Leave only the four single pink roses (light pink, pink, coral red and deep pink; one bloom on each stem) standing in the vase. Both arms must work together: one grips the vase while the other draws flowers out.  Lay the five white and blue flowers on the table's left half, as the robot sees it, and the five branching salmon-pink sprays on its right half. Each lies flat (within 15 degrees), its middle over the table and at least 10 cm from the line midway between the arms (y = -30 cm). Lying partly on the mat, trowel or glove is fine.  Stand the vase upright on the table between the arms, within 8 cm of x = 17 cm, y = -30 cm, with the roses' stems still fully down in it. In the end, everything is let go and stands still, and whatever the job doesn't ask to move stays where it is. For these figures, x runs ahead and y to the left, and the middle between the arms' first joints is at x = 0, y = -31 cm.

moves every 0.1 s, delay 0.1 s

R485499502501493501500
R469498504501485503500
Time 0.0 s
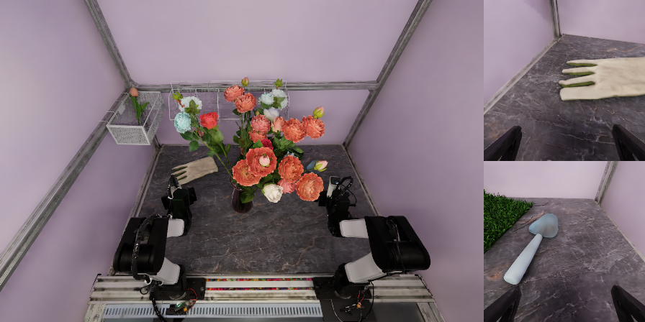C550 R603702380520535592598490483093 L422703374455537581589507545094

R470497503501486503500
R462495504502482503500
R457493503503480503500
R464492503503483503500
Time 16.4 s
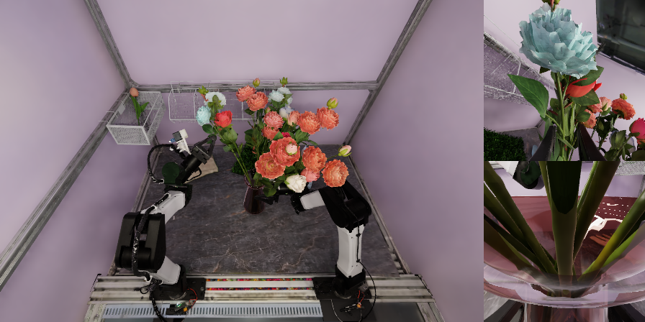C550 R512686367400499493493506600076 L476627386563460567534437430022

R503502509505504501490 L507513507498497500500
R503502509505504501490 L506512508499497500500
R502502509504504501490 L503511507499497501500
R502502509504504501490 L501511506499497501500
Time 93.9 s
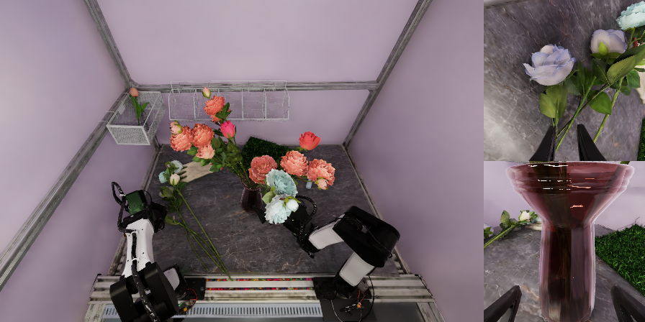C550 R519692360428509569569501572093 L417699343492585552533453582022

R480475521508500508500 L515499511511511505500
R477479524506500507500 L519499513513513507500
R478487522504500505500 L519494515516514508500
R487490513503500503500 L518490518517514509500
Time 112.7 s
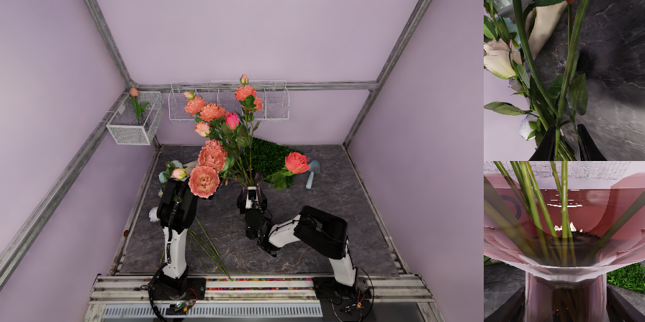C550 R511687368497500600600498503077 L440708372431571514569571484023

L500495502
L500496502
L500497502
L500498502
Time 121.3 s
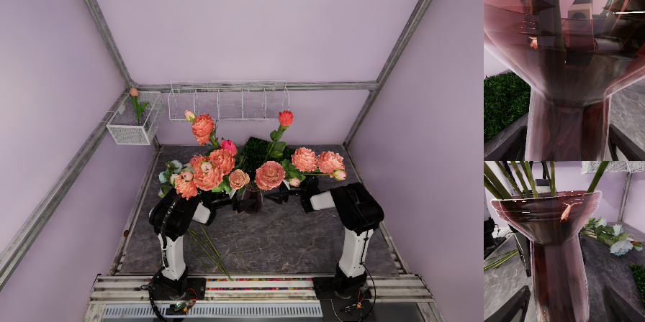C550 R525686369400502502502507600054 L512692366595504530530495405080

R508471489508503502469 L502491502504500499460
R504469488509505503479 L502491502504500499460
R503468490509507503494 L502492502504500499490
R502467491509508504500 L501485503504498499490
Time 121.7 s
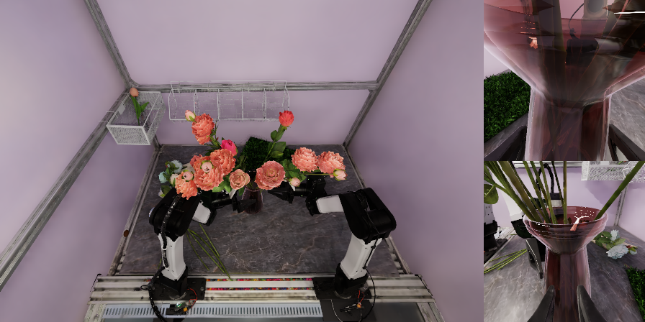C550 R528681365400501505505503600024 L512692366595504530530495405080

R502464492510509505500 L500479504504495499490
R500463491510509506500 L499480505504490499490
R499463489509508507500 L497480505504485499490
R500462489509508507500 L494481505505480498490
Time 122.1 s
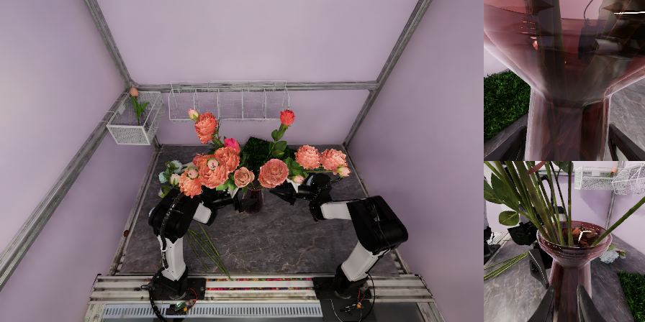C550 R528674362401497514514499599024 L514691367594506534535494406080

R502462490509508508500 L492481506506477498490
R503463491509508508500 L490481507506475498490
R504465492509508507500 L489481508506473497490
R504467493509509507500 L486481510507472497490
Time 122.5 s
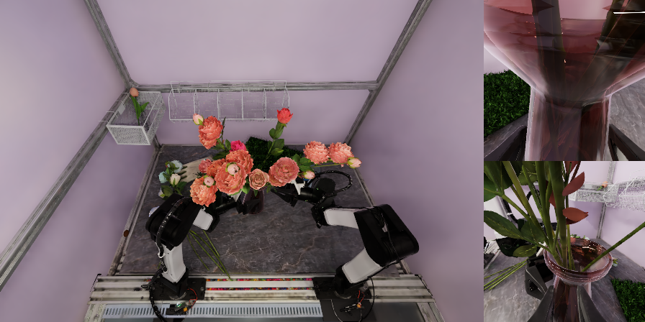C550 R529667359402492521521497598024 L515691366586508550550496414080

R505468493510509507500 L485482511507471497490
R505470493510509507500 L483482511507471497490
R506471493509509507500 L482482511506470497490
R506470492510509507500 L480482511506470497490
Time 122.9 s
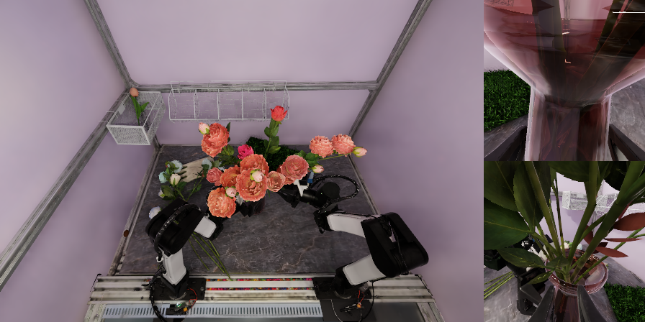C550 R531662357405487528529493595024 L516691366574508566567498426080

R506470492510509507500 L479483511506470497490
R506470492510509508500 L480483509506472497490
R507471491509509508500 L480483508506474497490
R508471491509509508500 L481483507506479497490
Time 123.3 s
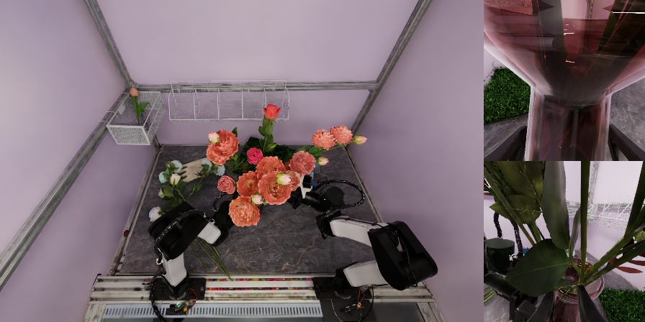C550 R532658355408482535537491593024 L516691366560508580580500440080

R509469490509509508500 L482483507505483497490
R509469490510508509500 L484485507505487497490
R509471490509508509500 L485487506505490497490
R509472490508508509500 L487491506505492497490
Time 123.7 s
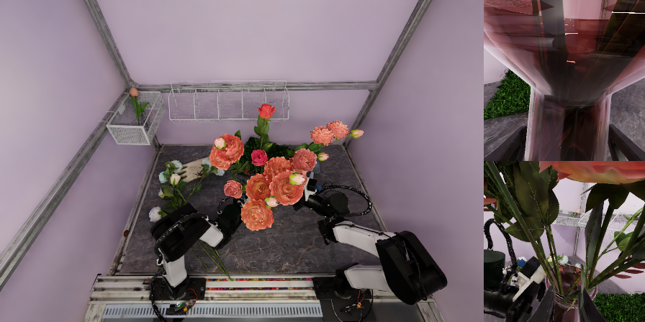C550 R535653353412475541544489589024 L515691366552508585585501447080

R509471490508508510500 L488496505505494497490
R508474492508506508500 L489496505505494497490
R507476493507506508500 L490495504505495498490
R507477493507506507500 L490495503504496499490
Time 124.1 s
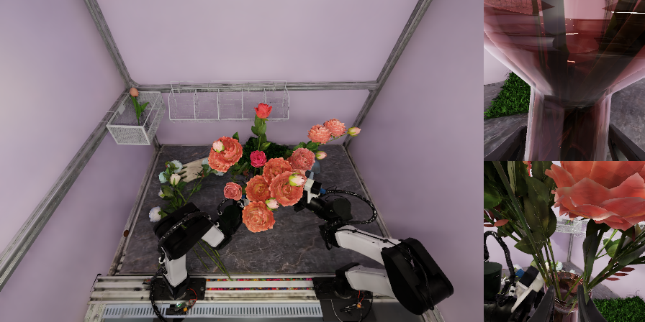C550 R536650352416470545550489586024 L514691367550506586586500449080

R507476491507505508500 L491494503504496499490
R506474492508505508500 L491495502504496499490
R504475493507505507500 L491495502504496499490
R503475494507504507500 L491495502503497499490
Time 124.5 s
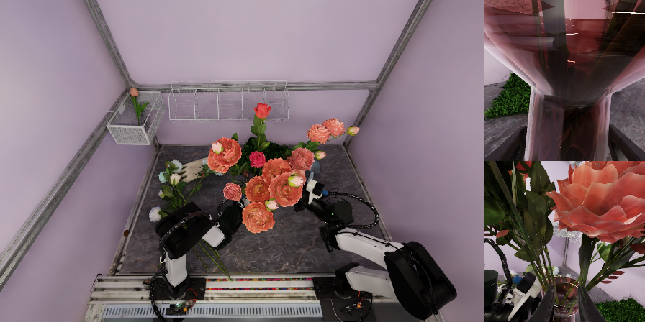C550 R537647351419466548554489584024 L514691367550505587587500450080

R503476494507504507500 L492494502503497500490
R503480496506503505500 L494495502502498500490
R503482495506503504500 L495495502
R503482495506502504500 L497495502
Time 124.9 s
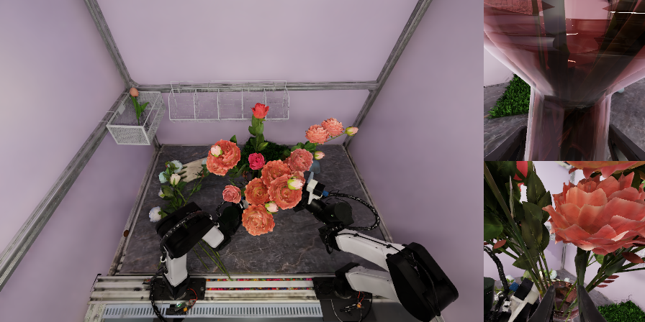C550 R537645351421463549556490582024 L513691367548504587587501452080

R503483495506501504500 L498495501
R503484495506501503500 L499495501
R502485495506501503500 L500495500
R502487495505501502500 L501496500
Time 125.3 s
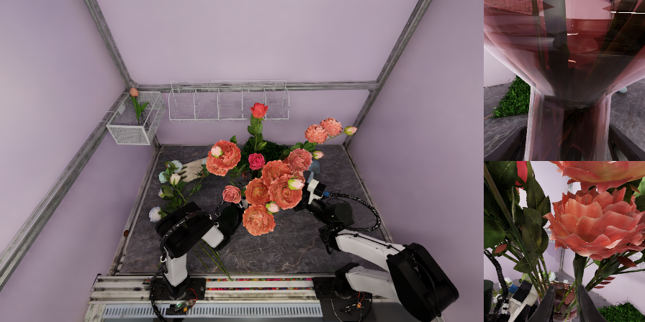C550 R537643350422461549557489581024 L512691368547504588588501452080

R501491497503500501500 L501496500
R501495500 L501496499
R500498501 L501496499
L501496499
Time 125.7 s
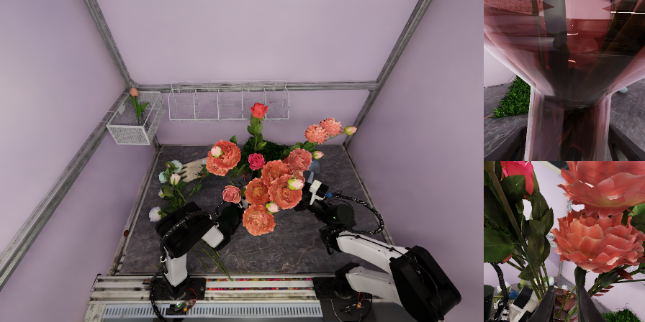C550 R538641349423458548557488581024 L512691368547504588588502452080

L501496499
L501496499
R499502501 L501497499
R499502501 L501496499
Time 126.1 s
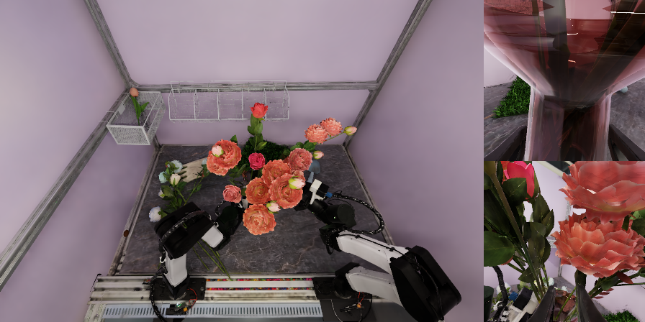C550 R538640349423458548557487581024 L512691368547505588588502453080

R499502500 L501497500
R499502500 L501497500
R499503500 L502497500
R499503501 L501497500
R500501505497504504507 L501497500
R501499510496509509507 L501497500
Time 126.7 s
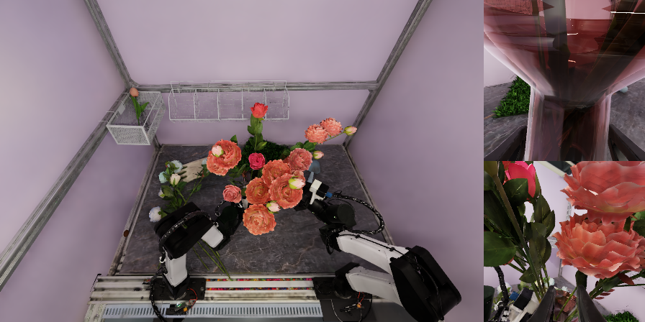C550 R537641349423458548557487581027 L512691368547505588588502453080

R504497514495513513505 L501497500
R507494516495516515500 L501497500
R508489516497514512500 L501497500
R505486515499510509500 L501497500
